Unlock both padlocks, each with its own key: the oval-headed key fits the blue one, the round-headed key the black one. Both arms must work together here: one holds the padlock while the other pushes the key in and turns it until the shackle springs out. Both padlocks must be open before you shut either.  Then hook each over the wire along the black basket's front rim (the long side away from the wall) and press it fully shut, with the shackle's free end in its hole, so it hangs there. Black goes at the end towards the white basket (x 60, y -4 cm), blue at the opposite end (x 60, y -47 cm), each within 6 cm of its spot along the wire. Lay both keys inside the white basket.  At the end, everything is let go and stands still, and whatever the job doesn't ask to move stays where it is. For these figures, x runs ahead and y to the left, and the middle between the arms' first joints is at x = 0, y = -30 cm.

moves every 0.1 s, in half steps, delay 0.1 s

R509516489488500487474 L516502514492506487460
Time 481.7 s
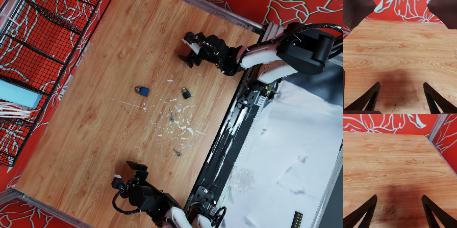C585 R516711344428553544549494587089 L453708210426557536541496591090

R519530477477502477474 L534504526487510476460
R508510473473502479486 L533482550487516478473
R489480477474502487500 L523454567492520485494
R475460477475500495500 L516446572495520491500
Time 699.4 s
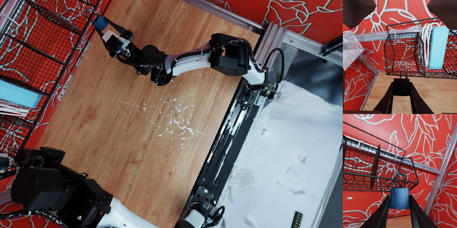C585 R446648337429469563570474566037 L405631237413539529536512593032

R494520501499500492490 L479486511501502508490
R494520501499500492490 L487492506
R494520501499500492490 L488502504499502504490
R494520501499500492490 L488512504
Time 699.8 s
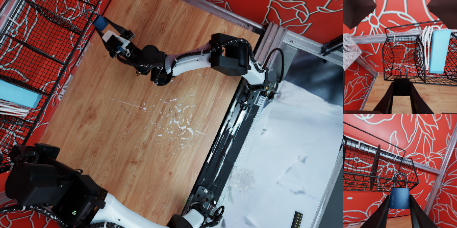C585 R446648337429469563570474566037 L402631239412538529536512593032

R494520501499500492490 L486516504
R494520501499500492490 L485522506498502500490
R494520501499500492490 L484528504
R494520501499500492490 L486528504
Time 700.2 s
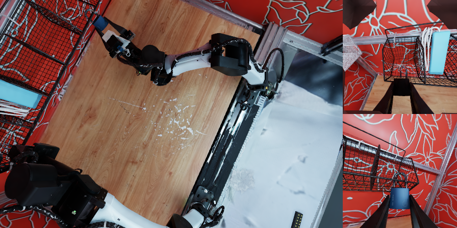C585 R446648337429469563570474566037 L402631239412537529536512593032

R494520501499500492490 L488522502
R494520501499500492490 L490516501
R494520501499500492490 L492516501
R494520501499500492490 L492516503
R494520501499500492490 L492516503
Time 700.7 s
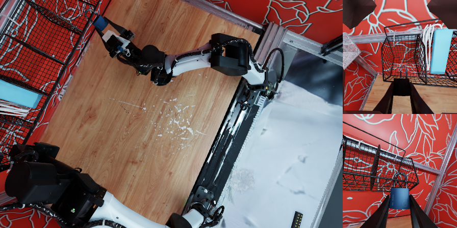C585 R446648337429469563570474566037 L401632239412538529536512593032

R494520501499500492490 L494514503
R494520501499500492490 L494510501
R494520501499500492490 L496504501
R494520501499500492490
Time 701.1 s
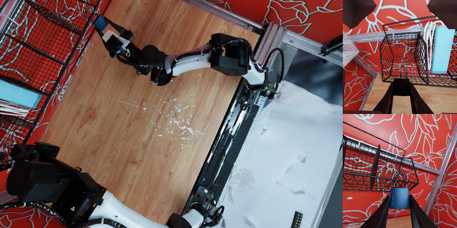C585 R446648337429469563570474566037 L400634239412538530536512592032

R494520501499500492490
R494520501499500492490
R494520501499500492490
R494520501499500492490
R494520499499500492490 L499504504502500502490
R494520501499500492490 L495508507506500503490
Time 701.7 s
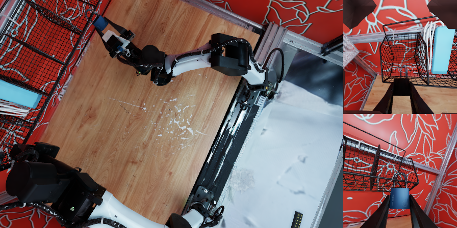C585 R446648337429469563570474566037 L400634240412537530537512592032

R494520501499500492490 L493528507506502501490
R494520501499500492490 L495534505506502497490
R494520501499500492490 L498518500506500499490
R494520501499500492490 L500500498506500501490
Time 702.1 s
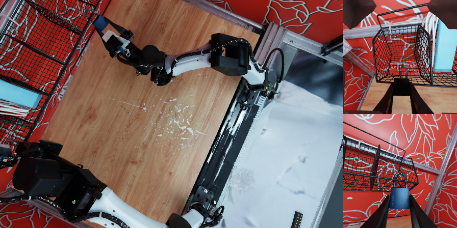C585 R446648337429469563570474566037 L398640241413537531538512592032

R494520501499500492490 L501504496
R494520501499500492490 L511508492
R494520501499500492490 L517510490504498497490
R494520501499500492490 L524512485
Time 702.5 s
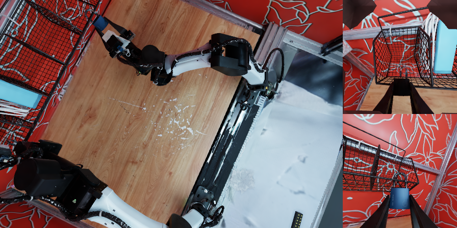C585 R446648337429469563570474566037 L398640241412535532538511592032

R494520501499500492490 L530516482501498494490
R494520501499500492490 L532516482499498492490
R494520501499500492490 L532516483499498490490
R494520501499500492490 L530518484499500490490
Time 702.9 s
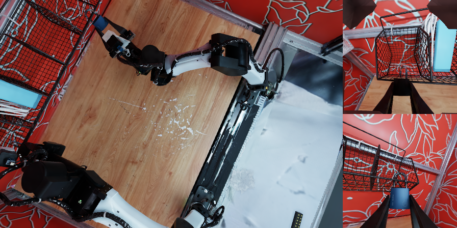C585 R446648337429469563570474566037 L400640240411533532537510592032

R494520501499500492490 L532518483496500488490
R494520501499500492490 L532516485497500490490
R494520501499500492490 L530512486497500490490
R494520501499500492490 L527512488497498490490
